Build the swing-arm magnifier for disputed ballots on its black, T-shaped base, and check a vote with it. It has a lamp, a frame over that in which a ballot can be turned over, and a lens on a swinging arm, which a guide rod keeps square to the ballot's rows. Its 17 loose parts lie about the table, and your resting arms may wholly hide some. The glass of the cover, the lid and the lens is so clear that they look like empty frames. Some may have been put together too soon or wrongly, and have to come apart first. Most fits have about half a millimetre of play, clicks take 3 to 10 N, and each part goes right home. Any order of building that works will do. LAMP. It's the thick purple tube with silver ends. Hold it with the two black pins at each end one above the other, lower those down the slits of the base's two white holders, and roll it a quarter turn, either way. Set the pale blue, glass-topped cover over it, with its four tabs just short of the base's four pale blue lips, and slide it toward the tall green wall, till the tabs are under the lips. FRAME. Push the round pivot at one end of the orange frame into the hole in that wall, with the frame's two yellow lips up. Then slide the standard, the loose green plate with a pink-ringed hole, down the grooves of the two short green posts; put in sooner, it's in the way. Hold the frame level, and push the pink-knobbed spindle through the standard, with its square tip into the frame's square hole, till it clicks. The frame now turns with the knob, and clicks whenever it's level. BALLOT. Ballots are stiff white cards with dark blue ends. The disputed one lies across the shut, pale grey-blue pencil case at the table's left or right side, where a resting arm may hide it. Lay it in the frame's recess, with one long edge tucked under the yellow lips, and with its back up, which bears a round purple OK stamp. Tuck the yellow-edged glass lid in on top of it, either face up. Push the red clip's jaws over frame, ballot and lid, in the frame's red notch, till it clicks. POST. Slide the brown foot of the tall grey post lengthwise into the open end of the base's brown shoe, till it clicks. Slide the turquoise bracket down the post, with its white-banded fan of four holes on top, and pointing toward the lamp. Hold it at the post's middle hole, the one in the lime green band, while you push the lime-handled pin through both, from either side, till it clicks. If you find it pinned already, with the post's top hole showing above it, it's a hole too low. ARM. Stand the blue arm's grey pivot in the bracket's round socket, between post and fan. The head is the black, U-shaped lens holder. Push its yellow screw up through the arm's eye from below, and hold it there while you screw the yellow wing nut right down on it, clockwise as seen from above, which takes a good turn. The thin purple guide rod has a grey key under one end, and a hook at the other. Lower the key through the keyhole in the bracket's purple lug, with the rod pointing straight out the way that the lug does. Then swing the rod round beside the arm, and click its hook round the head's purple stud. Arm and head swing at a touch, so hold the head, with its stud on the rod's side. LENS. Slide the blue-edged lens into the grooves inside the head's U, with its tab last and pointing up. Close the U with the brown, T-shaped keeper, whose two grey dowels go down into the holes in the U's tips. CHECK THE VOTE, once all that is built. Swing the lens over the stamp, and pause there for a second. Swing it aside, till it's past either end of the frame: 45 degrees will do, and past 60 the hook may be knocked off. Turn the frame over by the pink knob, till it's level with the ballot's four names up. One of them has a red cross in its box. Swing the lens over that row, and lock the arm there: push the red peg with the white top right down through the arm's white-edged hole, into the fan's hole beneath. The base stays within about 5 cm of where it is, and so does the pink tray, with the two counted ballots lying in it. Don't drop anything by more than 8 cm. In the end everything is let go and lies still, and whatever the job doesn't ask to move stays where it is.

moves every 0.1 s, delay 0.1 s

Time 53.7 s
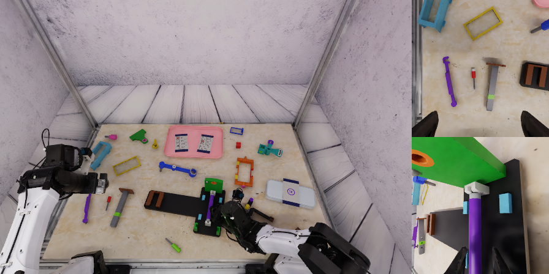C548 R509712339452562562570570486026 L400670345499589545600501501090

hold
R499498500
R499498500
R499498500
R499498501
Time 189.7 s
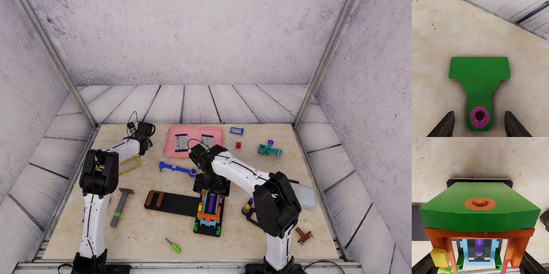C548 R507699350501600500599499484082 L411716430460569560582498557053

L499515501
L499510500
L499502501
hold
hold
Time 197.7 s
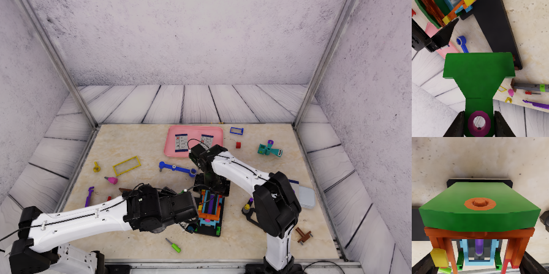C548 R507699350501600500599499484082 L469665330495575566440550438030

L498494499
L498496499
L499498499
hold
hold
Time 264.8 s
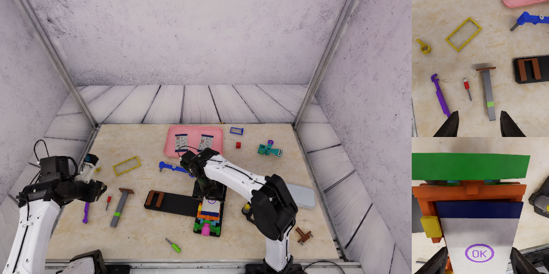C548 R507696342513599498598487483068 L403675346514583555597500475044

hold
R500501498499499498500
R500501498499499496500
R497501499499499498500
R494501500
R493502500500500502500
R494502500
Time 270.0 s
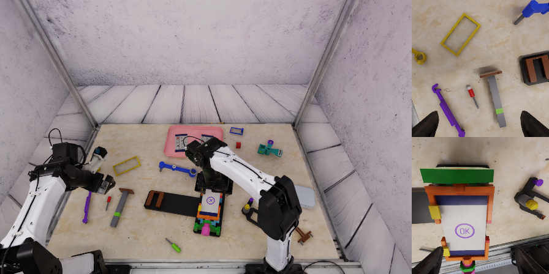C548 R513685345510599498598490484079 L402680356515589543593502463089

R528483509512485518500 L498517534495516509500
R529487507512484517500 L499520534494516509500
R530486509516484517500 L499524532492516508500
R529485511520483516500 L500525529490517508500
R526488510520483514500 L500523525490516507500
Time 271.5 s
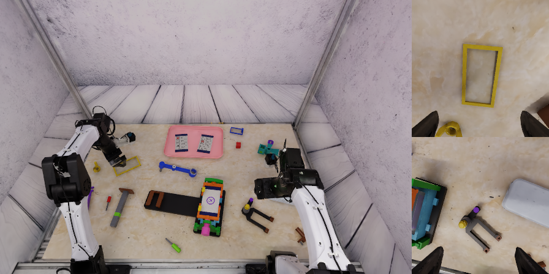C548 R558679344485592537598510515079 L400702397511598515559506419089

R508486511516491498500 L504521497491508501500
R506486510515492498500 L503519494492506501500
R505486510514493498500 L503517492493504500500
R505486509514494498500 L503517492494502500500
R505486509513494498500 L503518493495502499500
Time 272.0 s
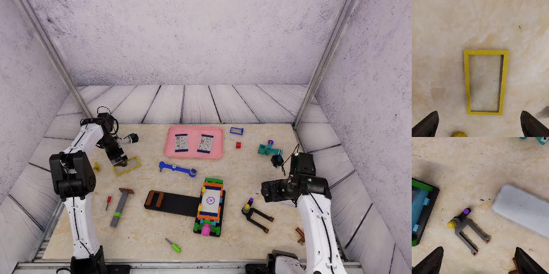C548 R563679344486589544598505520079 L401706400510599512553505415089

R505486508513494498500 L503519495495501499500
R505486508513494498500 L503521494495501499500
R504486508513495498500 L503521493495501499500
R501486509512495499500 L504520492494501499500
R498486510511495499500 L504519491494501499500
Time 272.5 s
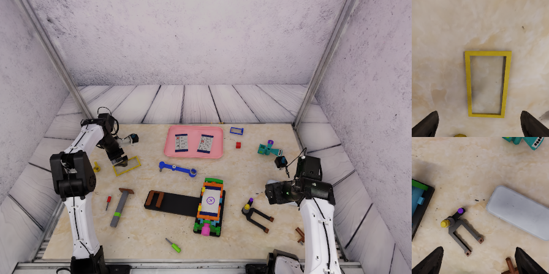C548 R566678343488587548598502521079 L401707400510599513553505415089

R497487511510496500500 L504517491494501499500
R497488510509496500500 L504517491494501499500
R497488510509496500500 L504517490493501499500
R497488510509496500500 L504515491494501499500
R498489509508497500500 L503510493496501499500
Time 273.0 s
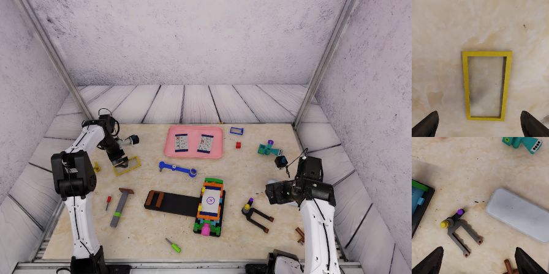C548 R566677344487586550597501523079 L401710400510599511553504415089

R499492506506498500500 L502504496
R500495503503499500500 L501499498
R500498501 L501498499
L501498500
hold
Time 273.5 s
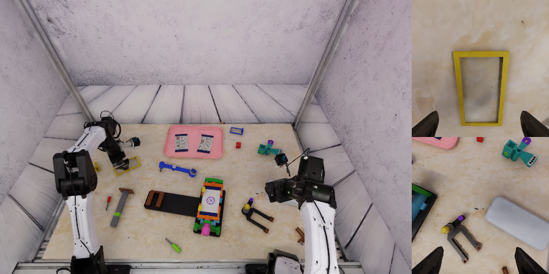C548 R566675346486582555597500526079 L401712399510599508552501415089

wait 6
L500498501
L499498501
L499498501
L500498501
hold
hold
hold
L500506502
L501512504501499500500
L501516505
L501519504501498500500
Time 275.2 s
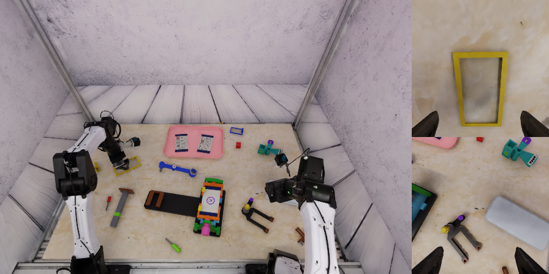C548 R566675346486583555597499526079 L401712399511599509552502415089

L501519501
L502520498
L502519497498498500500
L502519496497498500500
L502519497497499500500
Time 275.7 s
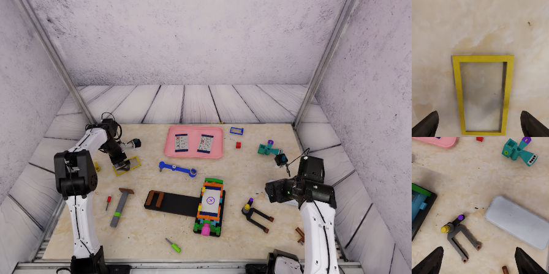C548 R566675346486583554597499526079 L402715399511599510552503415089

L502520497
L501519497
L501517497
L501514497
L501513497
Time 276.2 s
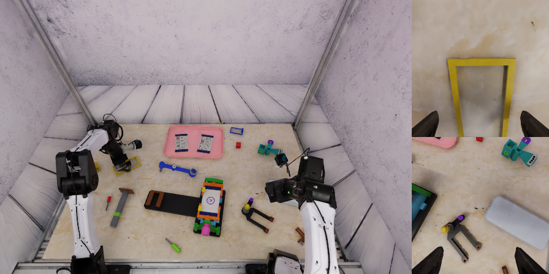C548 R566675346486583555597499526079 L402717400511599509552502414089

L501513497
L500513496
L500511497
L500507498
hold
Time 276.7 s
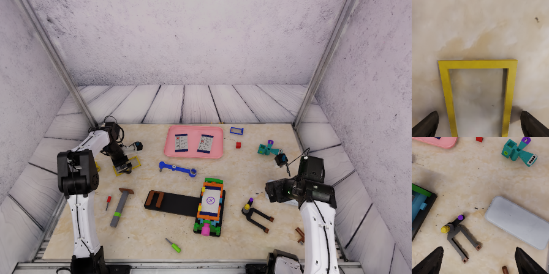C548 R566675346486583555597499525079 L402720399511599507552500415089

hold
hold
L500500500500500500495
L500500500500500500495
L500500500500500500494
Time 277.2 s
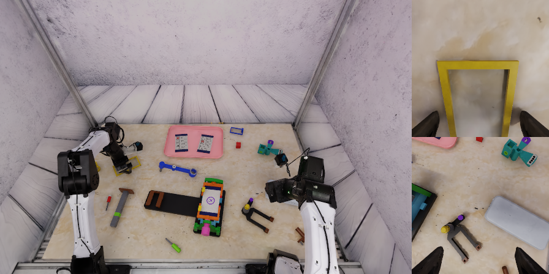C548 R566675346486583555597499525079 L402720399511599507553500415086

L499500500500500500494
L499500500500500500494
L499500500500500500494
L499500500500500500494
L499500500500500500494
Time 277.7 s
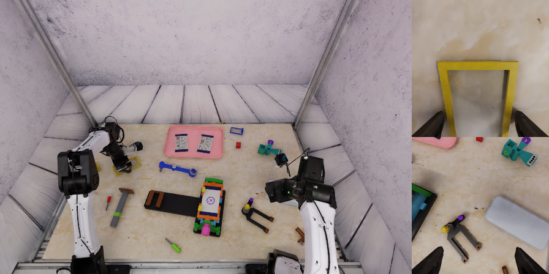C548 R566675346486583555597499525079 L403720399511599507553500415075

L499500500500500500494
L499500500500500500494
L499500500500500500494
L499500500500500500494
L499500500500500500495
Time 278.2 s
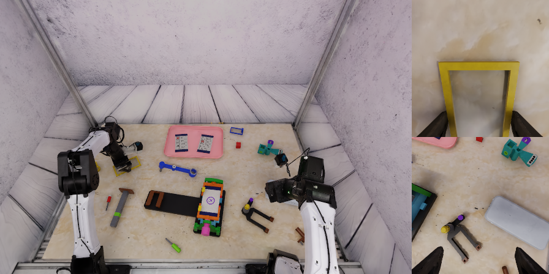C548 R566675346486583555597499525079 L403720399511599507553500415067

L499500500500500500495
L500500500500500500507
hold
hold
hold
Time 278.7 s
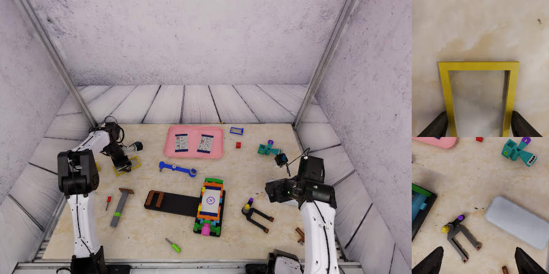C548 R566675346486583555597499525079 L403720399511599507553500415067

L500489499
L500479498
L500473497500501501500
L500468498
L504461496501499501500
L507454494500497501500
L521443490501493501500
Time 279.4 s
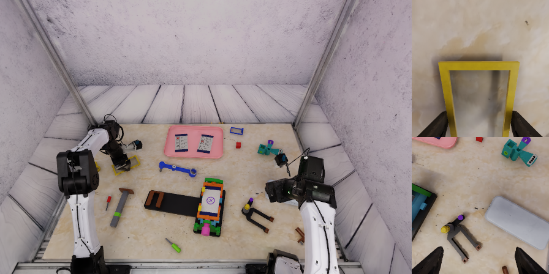C548 R566675346486583555597499525079 L403717398512599505553498415067

L534433487502489501500
L546430478502486501500
L550430472501485501500
L544442472501484501500
L538454473500484501500
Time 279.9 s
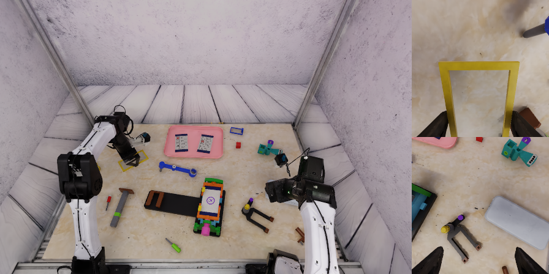C548 R566675346486583555597499525079 L419700393511599505561497421067

L533463475500483501500
L520472481500487501500
L522474481501487501500
L525474481502487500500
L532473479503486500500
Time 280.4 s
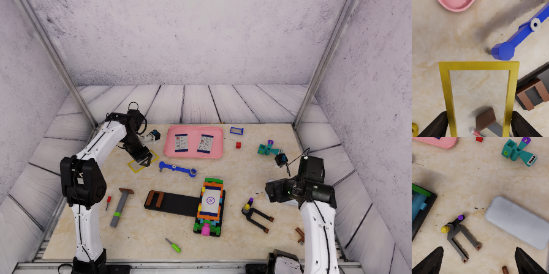C548 R566675346486583555597499525079 L432692386510599504571496430067

L526474484504489500500
L527475485504489500500
L528478486505487499500
L533479484505486499500
L526479487506489499500
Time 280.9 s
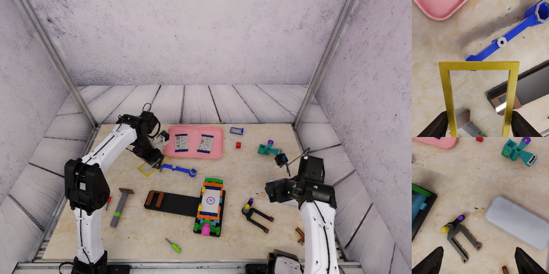C548 R566675346486583555597499525079 L445690380510599505578495438067

L528478487506489498500
L527480486506487498500
L532480484506486497500
L525481487506489497500
L527481486506489497500
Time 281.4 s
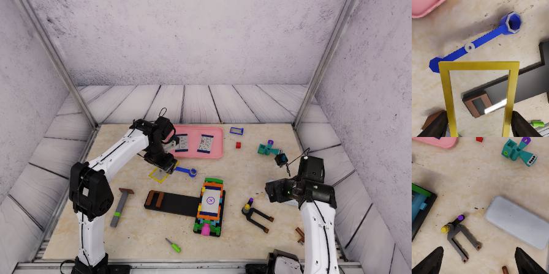C548 R566675346486583555597499525079 L459689373509599505584495446067

L527481485505487497500
L532481481505486496500
L525481485505489497500
L527481485505488496500
L527481485505487496500
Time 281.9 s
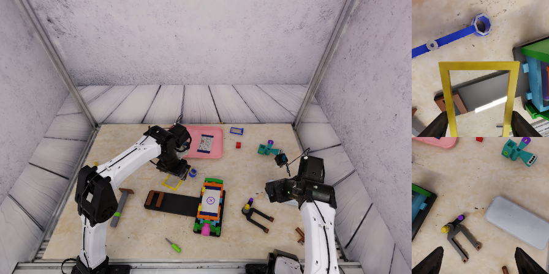C548 R566675346486583555597499525079 L472689365510599505589493455067

L532481483506486496500
L527481488506489496500
L528481486505488496500
L528481486505487496500
L532483483504485496500
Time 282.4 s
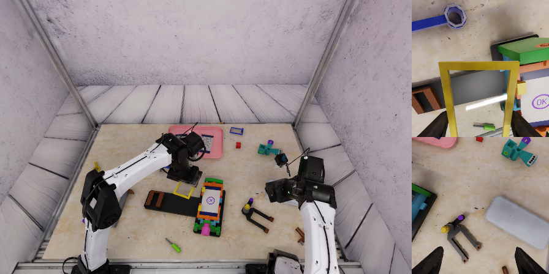C548 R566675346486583555597499525079 L483688357511599506593492465067

L524487486504489497500
L526490485502489498500
L527492486502488499500
L532492485502488499500
L523493487502490499500
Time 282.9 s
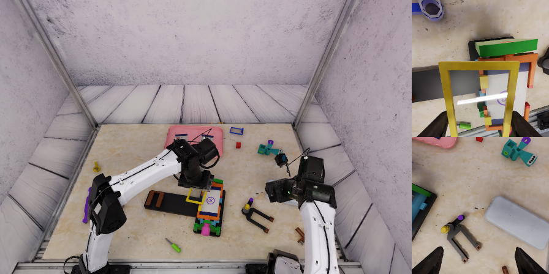C548 R566675346486583555597499525079 L496686349514599508596488475067

L521495488502492498500
L517496493503492498500
L519497496504493497500
L518497497504494497500
L515495498504496497500
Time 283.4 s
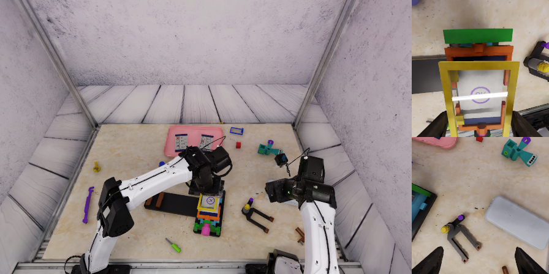C548 R566675346486583555597499525079 L504688343515599508597487482067

L509496502504497497500
L505498506504497498500
L502501506504498499500
L500504505504498500500
L499506504503499500500
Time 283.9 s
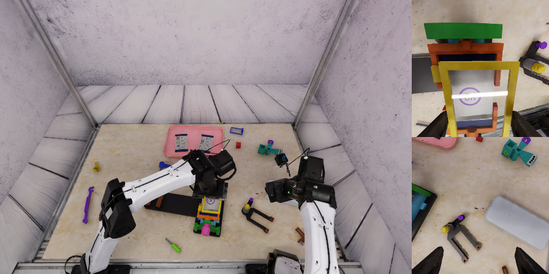C548 R566675346486583555597499525079 L507689342516598508598485484067

L499504504504499500500
L500501504504499499500
L501497505504499499500
L501493505505499499500
L501491505505499498500
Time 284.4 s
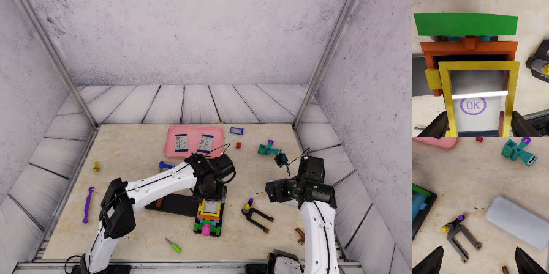C548 R566675346486583555597499525079 L506694342515599507598487484067

L501491505504499499500
L500492504504499499500
L500491504504499499500
L500491504504499499500
L501491503503500499500
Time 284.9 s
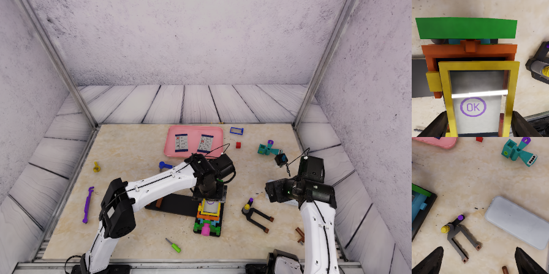C548 R566675346486583555597499525079 L506694342514599509598487484067

L501492501
L502492500
L502492500
L501492500
L500493501
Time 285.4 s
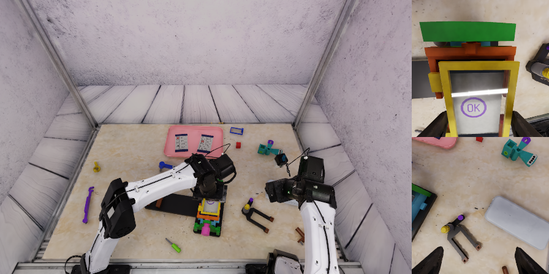C548 R566675346486583555597499525079 L506693343514598511598488484067

L500495500
hold
hold
L499502500
L499502499
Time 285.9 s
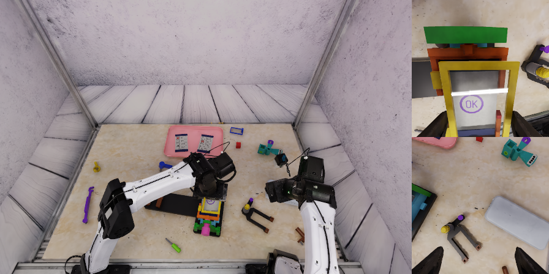C548 R566675346486583555597499525079 L507691343516598512598486484067

L499502499
L499502500
L499502499
L499502500
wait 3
L500504500500500500509
L500506501
L499509501
L499512501
L499511501
L501507501
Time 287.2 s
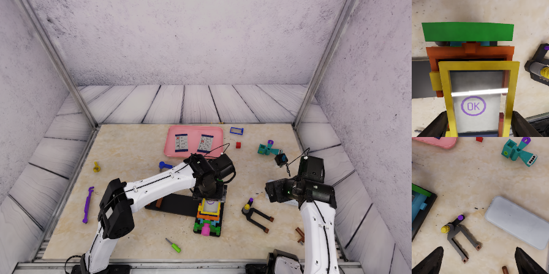C548 R566675346486583555597499525079 L506693343515598511598487484068

L502503502
L502502501
L501502501
L501502500
hold
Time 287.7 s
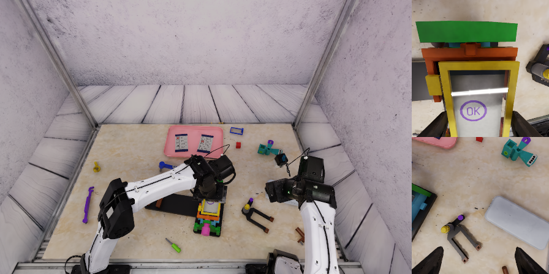C548 R566675346486583555597499525079 L506695343515598511598487484068

hold
hold
hold
hold
hold
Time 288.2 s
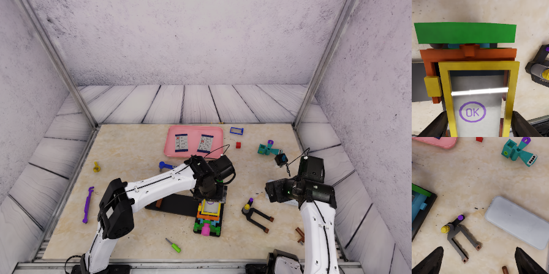C548 R566675346486583555597499525079 L507695343516598512598486484068

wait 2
L499501500499499500500
L500502500
L500502497499500499500
L501501494
L501501493
L503499494
L501501498499499497500
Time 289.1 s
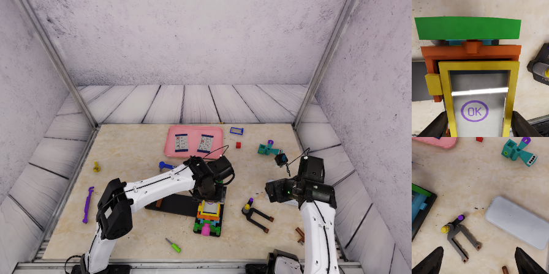C548 R566675346486583555597499525079 L506695342516598511598486483068

L499502500499499496500
L499502500499499497500
L500502499
L500503498
L500503498
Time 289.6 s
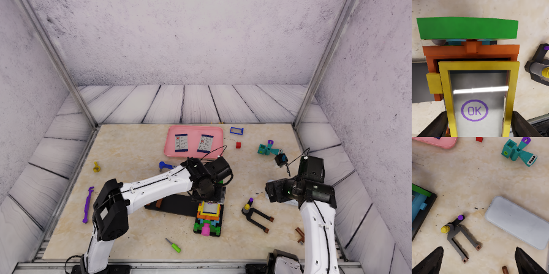C548 R566675346486583555597499525079 L506695342519597513597484483068

L500503498
L500502498
L500502498
L500502498
L500502498
L500502499
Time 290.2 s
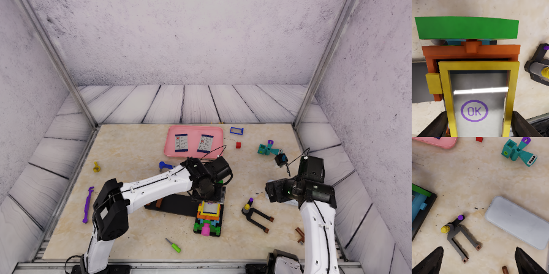C548 R566675346486583555597499525079 L506695342519597512597483483068

L500502499
L500502499
L500502499
L500502499
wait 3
L502500500499500497500
L504498500498501493500
L502500499498501493500
L499500499498501494500
L496501499499501497500
L494502500500501500500
